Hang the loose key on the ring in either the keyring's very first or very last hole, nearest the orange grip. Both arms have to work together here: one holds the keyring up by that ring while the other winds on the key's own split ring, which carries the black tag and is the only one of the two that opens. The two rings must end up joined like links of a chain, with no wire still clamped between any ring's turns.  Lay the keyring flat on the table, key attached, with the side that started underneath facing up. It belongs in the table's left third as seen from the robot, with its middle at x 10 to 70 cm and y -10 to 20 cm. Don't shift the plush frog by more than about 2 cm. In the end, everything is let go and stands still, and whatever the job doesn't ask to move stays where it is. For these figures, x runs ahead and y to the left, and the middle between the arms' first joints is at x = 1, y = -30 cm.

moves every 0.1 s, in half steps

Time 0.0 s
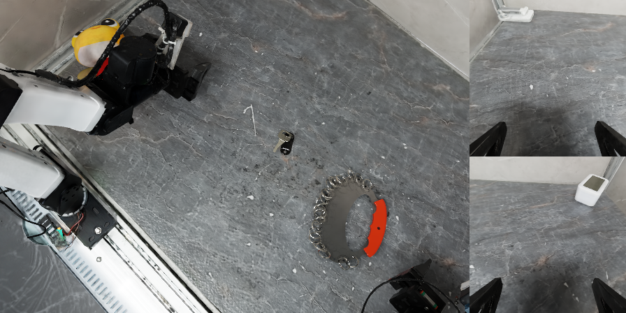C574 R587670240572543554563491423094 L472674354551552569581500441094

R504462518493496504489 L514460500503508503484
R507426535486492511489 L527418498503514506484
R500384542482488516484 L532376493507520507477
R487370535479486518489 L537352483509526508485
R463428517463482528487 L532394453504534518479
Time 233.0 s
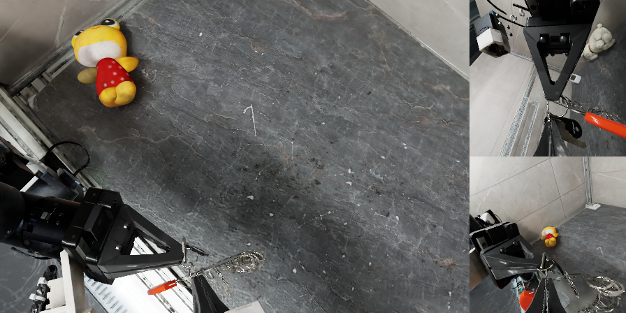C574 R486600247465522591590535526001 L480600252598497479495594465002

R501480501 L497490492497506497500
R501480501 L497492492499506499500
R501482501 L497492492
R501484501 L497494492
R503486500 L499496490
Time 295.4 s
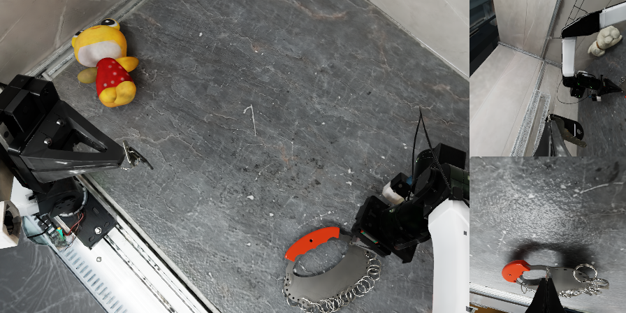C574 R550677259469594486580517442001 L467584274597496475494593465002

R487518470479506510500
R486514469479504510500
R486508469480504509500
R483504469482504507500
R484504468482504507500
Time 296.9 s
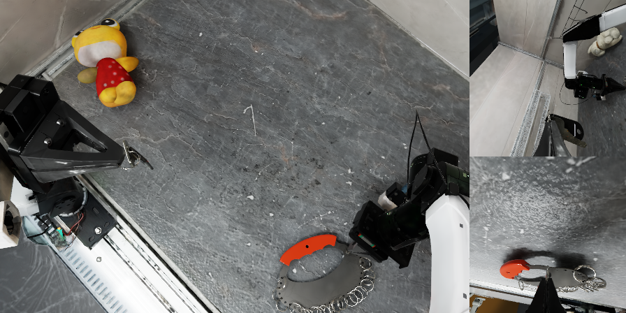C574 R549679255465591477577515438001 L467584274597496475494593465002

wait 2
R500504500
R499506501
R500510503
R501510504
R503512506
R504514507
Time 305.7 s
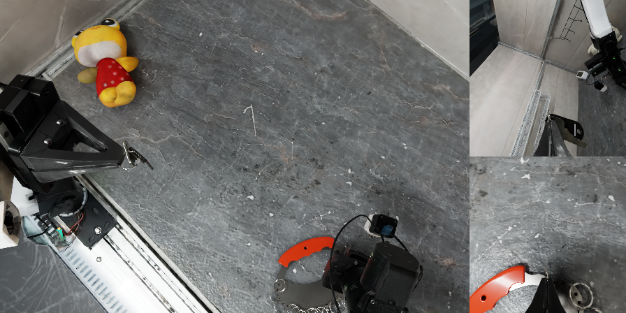C574 R548682254512586550593508465001 L467584274597496475494593465002

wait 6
R496488501501496499500
R490478504504490496500
R484464504507484493500
R479452507511480491500
R472440509514476489500
R466438509516474490500
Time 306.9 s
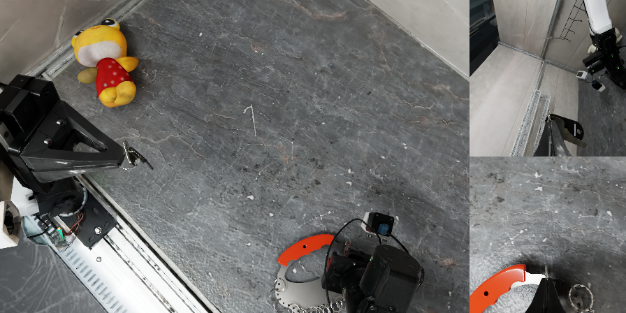C574 R547677256512583555596504473001 L467584274597496475494593465002

R456438507516472490500
R449438509517472491500
R439438510523472494500
R435442512524474496500
R429444512527476498500
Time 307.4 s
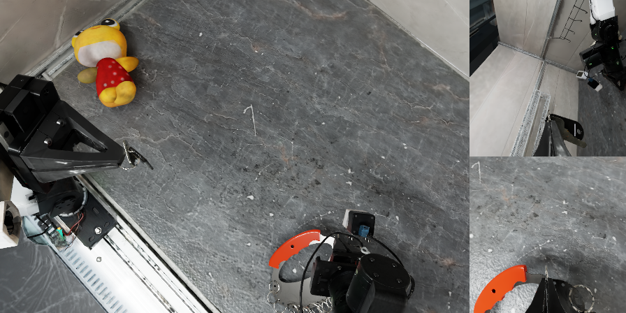C574 R538666258508575566599500489001 L467584274597496475494593465002

R427440515530476501500
R424436517533476501500
R422434519534476503500
R417436519535476504500
R414438519537476505500
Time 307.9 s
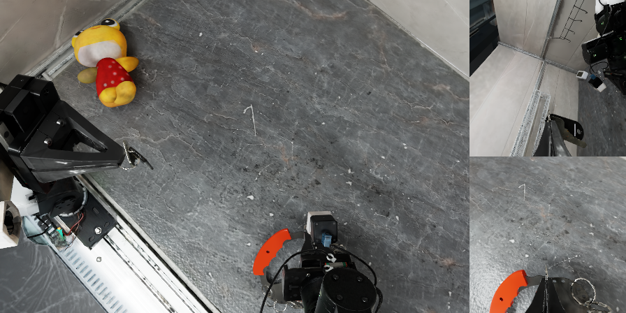C574 R523658261497565576600499506001 L467584274597496475494593465002

R411438516537476508500
R410436515537478508500
R412430512538478510500
R415424506540480511500
R425414499541482513500
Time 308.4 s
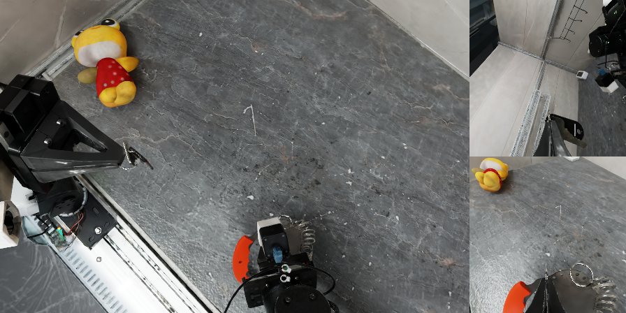C574 R507653261482554582597499522001 L467584274597496475494593465002

R431404490541484515500
R441396486541488515500 L500500500
R448392482538488515500 L501502499
R456390482534494514500 L506504494
R465388482531496514500 L510506493500502500500
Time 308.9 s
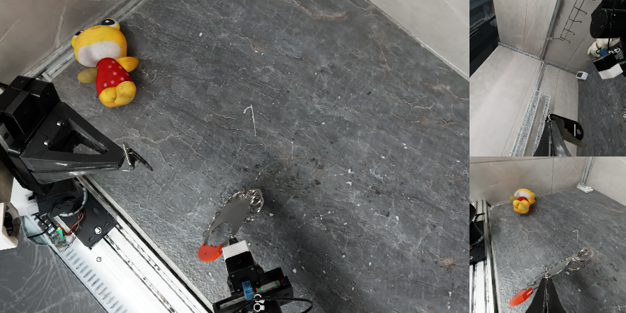C574 R495640258470539587594499534001 L467584274597496474494593465002

R473380482528502514500 L518510487
R482374485527504513500 L524514490500500500500
R487372482526506514500 L530516481501500499500
R490378479523508514500 L532516484500496497500
R493386476518508513500 L531512480501494496500
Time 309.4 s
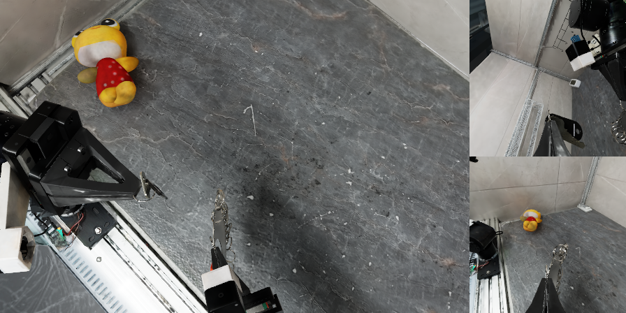C574 R489623254467528590594497535001 L471588266594498466489593464002

R496390476516508513500 L528508480503492494500
R500394477514508511500 L524504481501490493500
R504402479513508513500 L520502486501490493500
R506422483511508511500 L516496499500488492500
R506430483510506510500 L513492501500488492500
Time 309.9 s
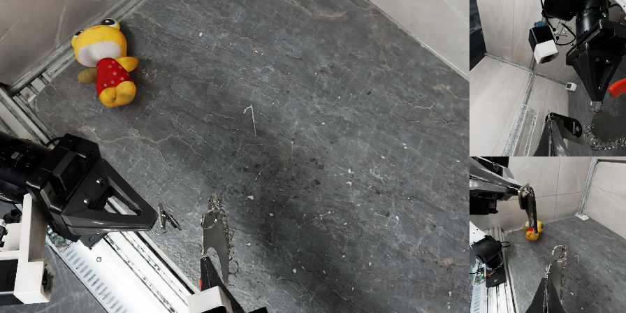C574 R487611251469525592594497533001 L474592261594500465487593465002

R506432483510506510500 L508490500500492492500
R503428483511504511500 L506492491500496492500
R503430486513504513500 L506492494500496492500
R506436486511504511500 L504492496500496492500
R506440486510504513500 L503488497499496493500
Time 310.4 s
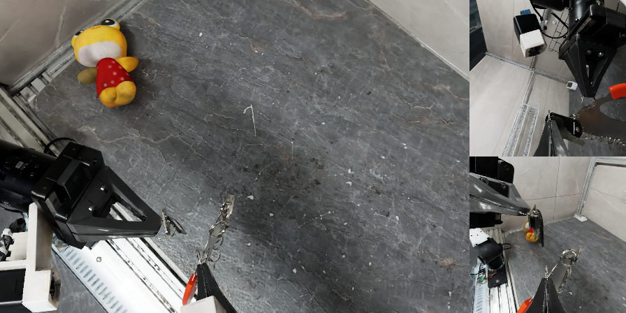C574 R486607250470525592595496532001 L475593259594499466488593466002

R506438486510504513500 L501488499499498493500
R506436486511504514500 L501488499499498493500
R504438487513502513500 L501488499499498493500
R504446490513502513500 L500488497499500493500
R504450490513502513500 L500488497500500494500
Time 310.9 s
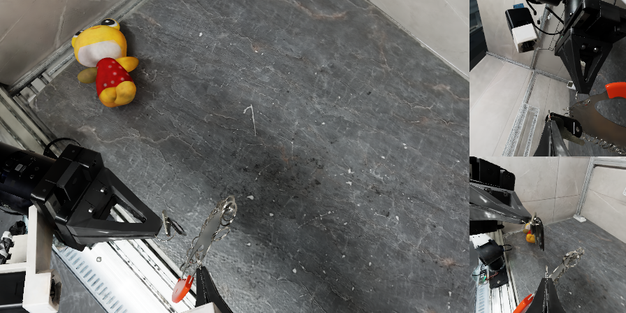C574 R486605249470525592595496532001 L475593259594499467489593465002

R504452490511502511500 L501490499500500494500
R504452490511502511500 L501490499500500494500
R506450491513502513500 L501490499500500494500
R504450490513502513500 L499492499
R504454493513502513500 L499496499
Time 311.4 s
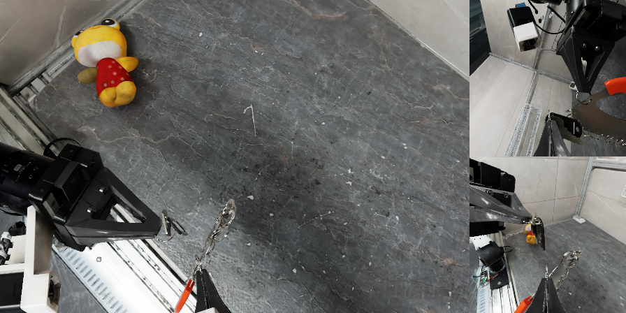C574 R487602248470523593595497531001 L475592259594497467491593466002

R503462494510502510500
R503478500507502507500
R500488503
R499496501
hold
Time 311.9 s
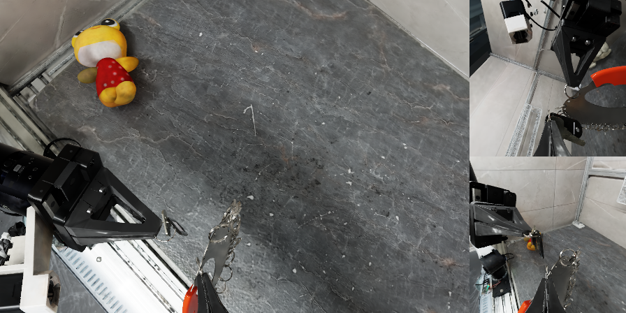C574 R487598247470518594595500530001 L475592259594497467491594466002

hold
hold
R499504501
R499506501
R500506500
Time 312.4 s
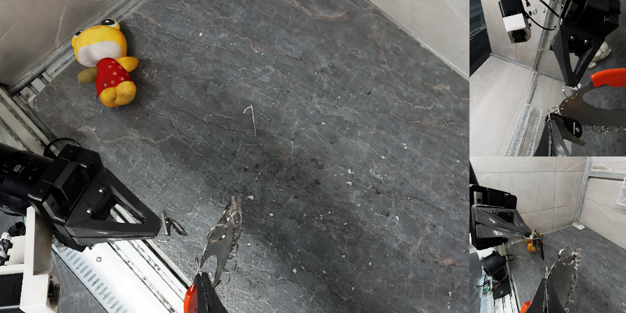C574 R487598248470517594595500530001 L475592259594497467491594466002

R500506500
R499506501
R500506500
R500506500
R499506501
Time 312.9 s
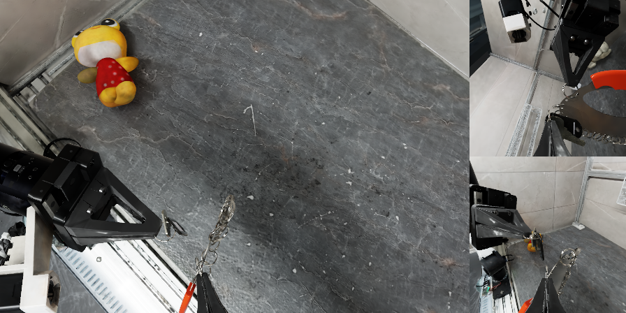C574 R487598248470517594595500530001 L475592259594497467491594466002

R499506501
R500506500
R500506500
R500506500
R500506500
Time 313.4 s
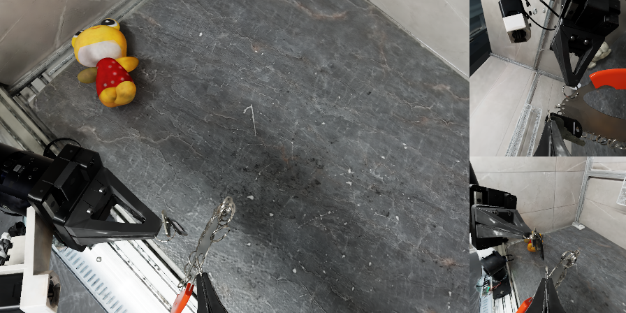C574 R487598248470517594595500530001 L475592259594497467491594466002

R500506500
R500506500
hold
hold
hold
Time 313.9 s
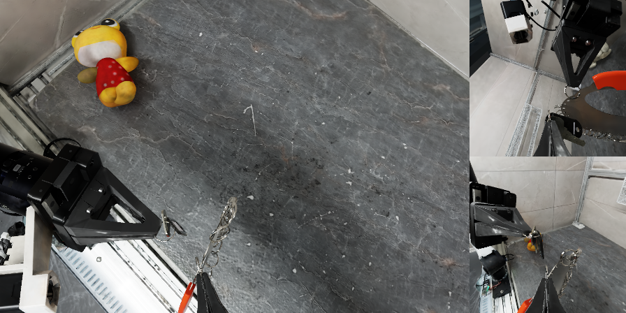C574 R487598248470518594595500530001 L475591259594496467492594466002

hold
hold
hold
hold
hold
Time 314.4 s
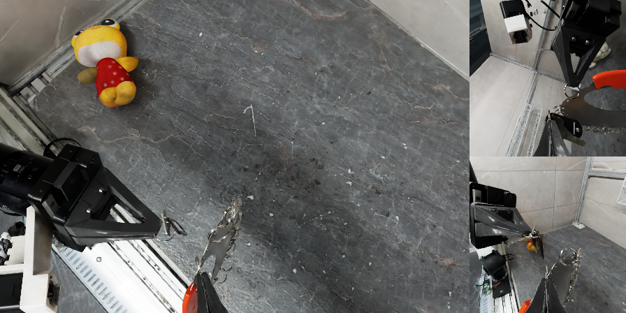C574 R487598248470518594595500530001 L475592259594497467491594466002

hold
hold
hold
hold
hold
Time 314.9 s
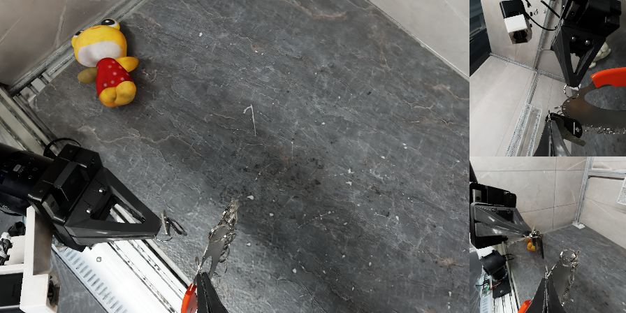C574 R487598248470518594595500530001 L475592259594497467491594466002

hold
hold
hold
hold
hold
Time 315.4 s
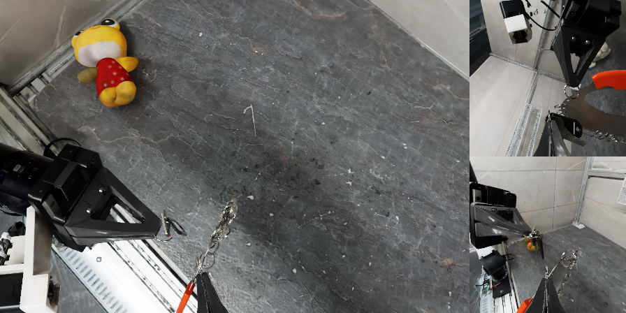C574 R487598248470518594595500530001 L475592259594497467491594466002

hold
hold
hold
hold
hold
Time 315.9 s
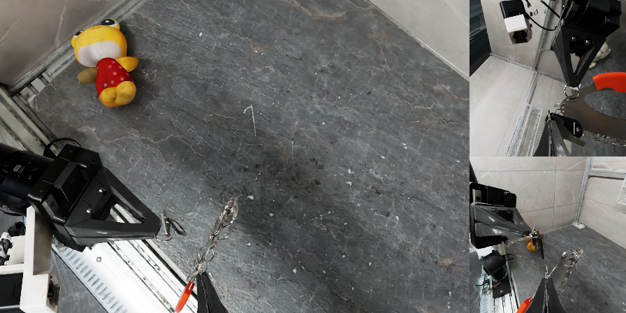C574 R487598248470518594595500530001 L475592259594497467491594466002

hold
hold
hold
hold
hold
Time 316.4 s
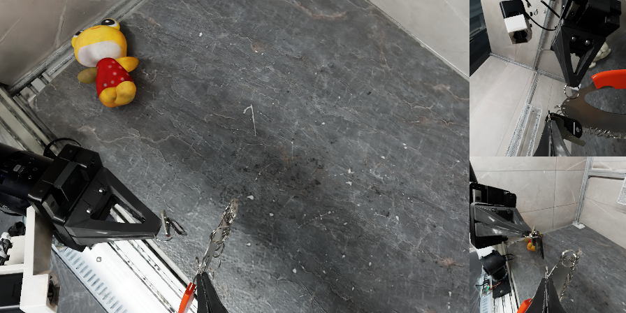C574 R487598248470518594595500530001 L475592259594497467491594466002

hold
hold
hold
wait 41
L509504528499492507500
L516510558497482514500
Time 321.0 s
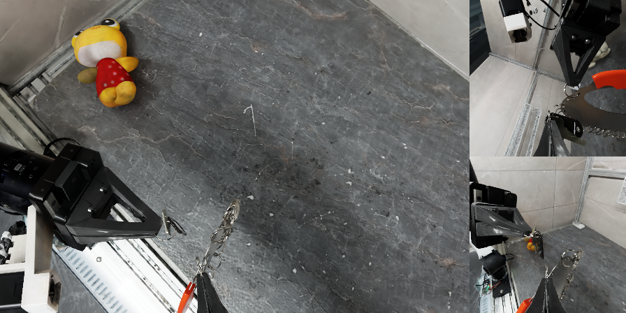C574 R487598248470518594595500530001 L476593261595498470491593465002

L519512569496480518500
L510508569492482520500
L505504564487486521500
L500504554487490518500
L499514547479490521500
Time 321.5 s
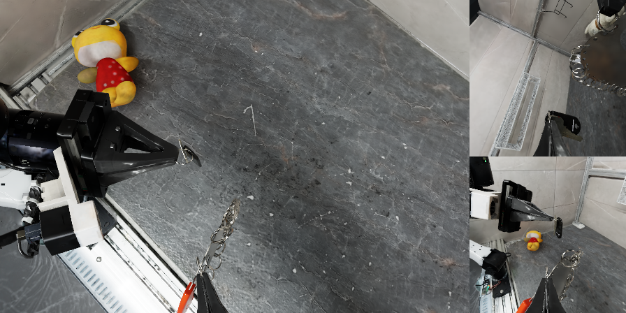C574 R487598248470518594595500530001 L479595278599508490489591459002

L499526544473490524500
L499536547468488527500
L499540550466484528500
L499544541465484527500
L499544535463484526500
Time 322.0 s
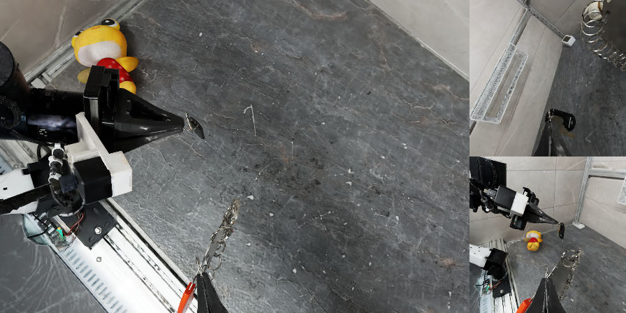C574 R487598248470518594595500530001 L479603289597523501482579442002

L495546534462480524500
L495546537462478524500
L492548534461476523500
L490552535461476523500
L489554534461474523500
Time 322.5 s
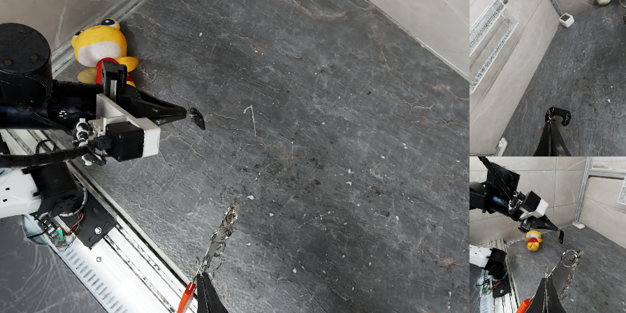C574 R487598248470518594595500530001 L478614298591540510483559421002

L486558534462472524500
L485562530461472526500
L482564533461470526500
L479568533461468526500
L478570531463468526500
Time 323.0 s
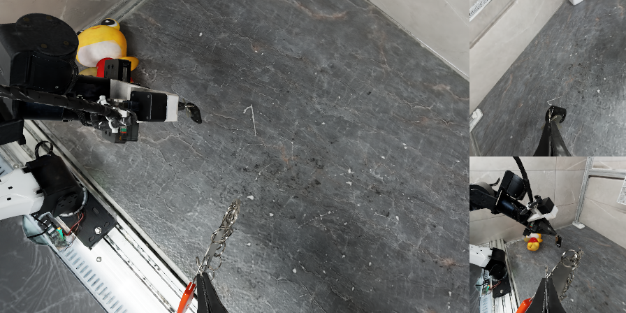C574 R487598248470518594595500530001 L476624305583554515491538408002

L479576527462468527500
L479580524462466527500
L480584523462464527500
L482586521463464528500
L489592517465464530500
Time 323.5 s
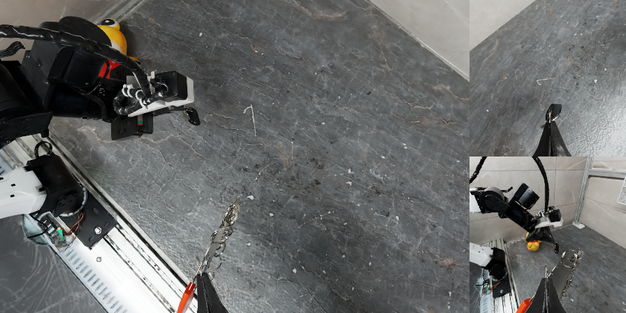C574 R487598248470518594595500530001 L474638309570569516506516401002

L494600514468462530500
L497604509470462530500
L501600507476462527500
L500564511486470517500
L501556513492472514500
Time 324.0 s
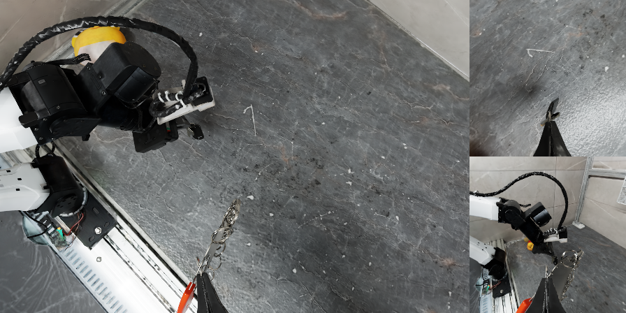C574 R487598248470518594595500530001 L474657309553584514524500403002

L503554511493474516500
L507564510493480516500
L509564511496484516500
L513554515499490510500
L520544514500494508500
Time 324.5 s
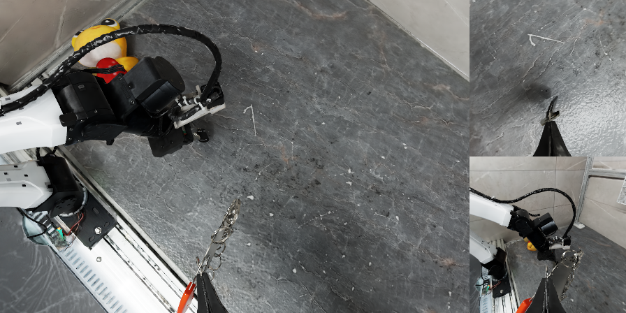C574 R487598248470518594595500530001 L476668310544589515534499406002

L524538515
L526534514
L527530515
L526530514
L517524508
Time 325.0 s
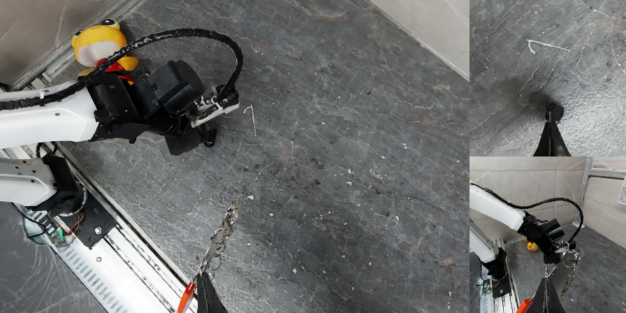C574 R487598248470518594595500530001 L481673313543589515535499406002

L514520508
L514518508
L513520510
L510516507
L509514506
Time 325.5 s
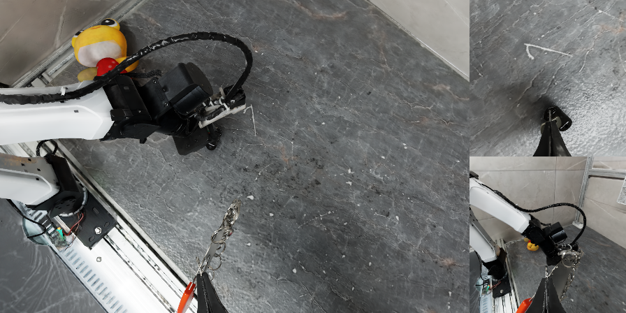C574 R487598248470518594595500530001 L484677314543589515535499406002

L509514506
L509518506
L510518507
L506514506
L503508506
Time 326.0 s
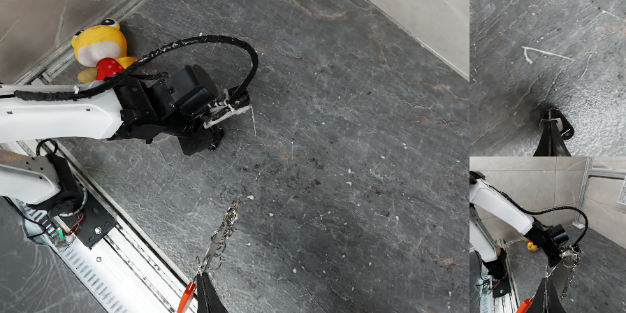C574 R487598248470518594595500530001 L486679314543589515535499406002

L501504504
L500504503
L497506503
L497506503
L499504501
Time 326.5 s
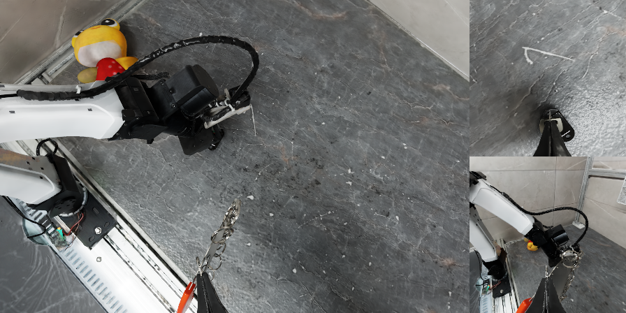C574 R487598248470518594595500530001 L486680314543589515535499406002

hold
hold
hold
hold
hold
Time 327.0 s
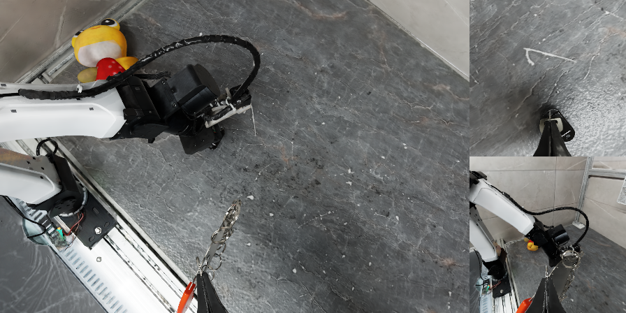C574 R487598248470518594595500530001 L486680315542589516536500407002

hold
hold
hold
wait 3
L500502500
L501506501
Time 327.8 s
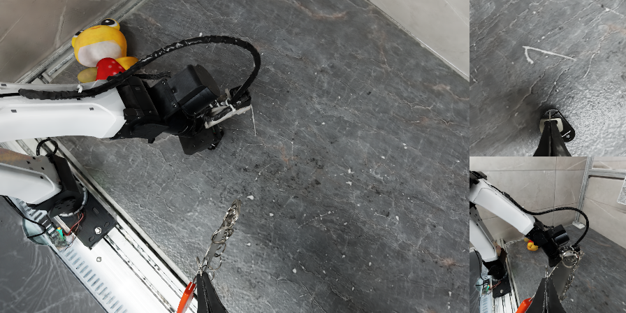C574 R487598248470518594595500530001 L486680315542590516535500406002

L501508501
L503508503
L504506501
L506508503
L506506503
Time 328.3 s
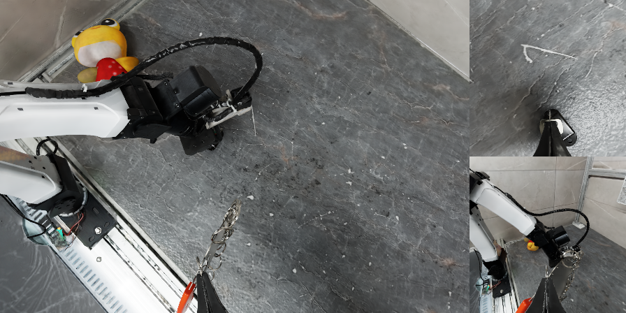C574 R487598248470518594595500530001 L486681315541590515535500406002

L503506503
L500504500
hold
hold
L499504499
L499504499
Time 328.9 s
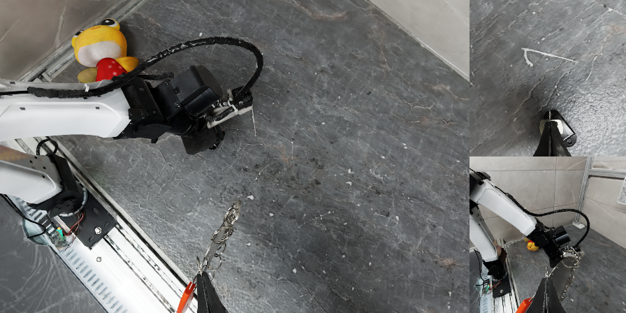C574 R487598248470518594595500530001 L487681315542589516535500406002

L496506499
L494506497
L494506497
L494504497
L494504497
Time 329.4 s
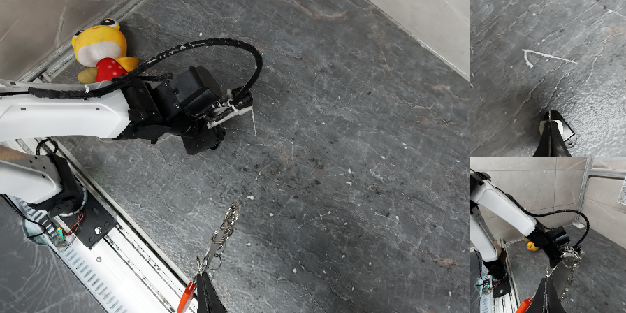C574 R487598248470518594595500530001 L487681315543589516535500406002

L494504497
L494504497
L494504497
L494504497
L497502497
L497504497499500501514
L497502497499500501507
hold
L507494501
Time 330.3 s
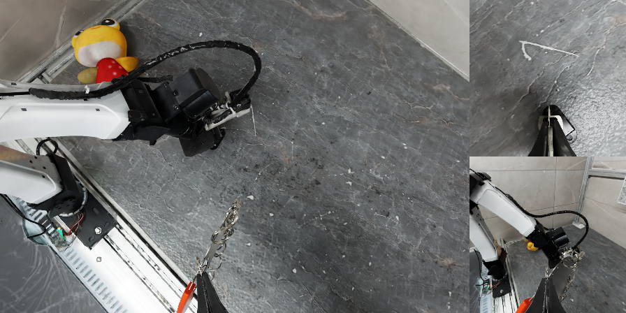C574 R487598248470518594595500530001 L485683314541590515535500406008

L510494504
L510492504
L510492504
L506496503497500506500
L500498500494500514500
L501498501492500520500
L497498500492500523500
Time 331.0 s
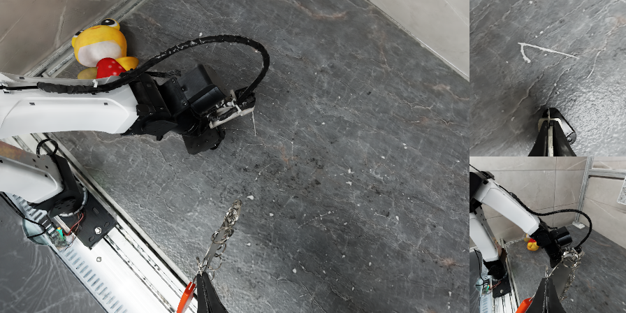C574 R487598248470518594595500530001 L487682315536592513535499406008

L494500500492500526500
L490500499492500526500
L489502500492500528500
L487502499492498528500
L487502499492498528500
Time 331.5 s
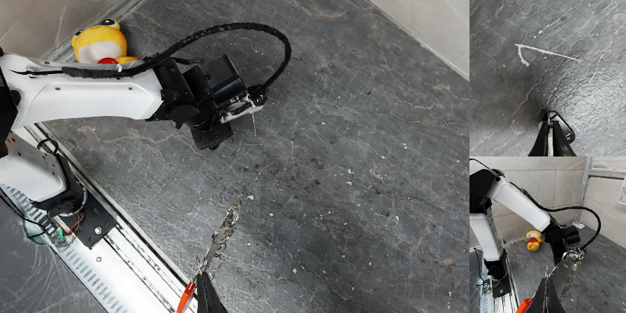C574 R487598248470518594595500530001 L488682315525596508534499406008

L484502496492498528500
L483500497492498528500
L483500497492500528500
L483502497493500530500
L483502497492500531500
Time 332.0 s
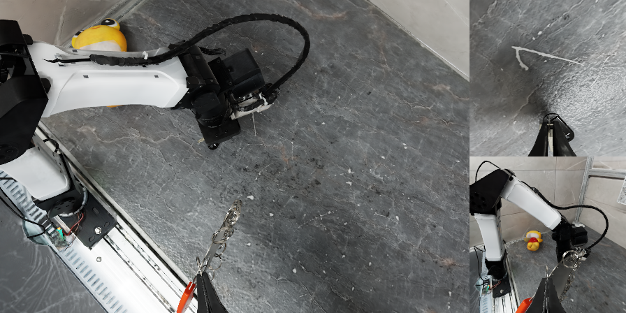C574 R487598248470518594595500530001 L489682316512599503534499406008

L486502497492500528500
L489500500492498526500
L487500499494498520500
L483500497497498517500
L480500494499500513500
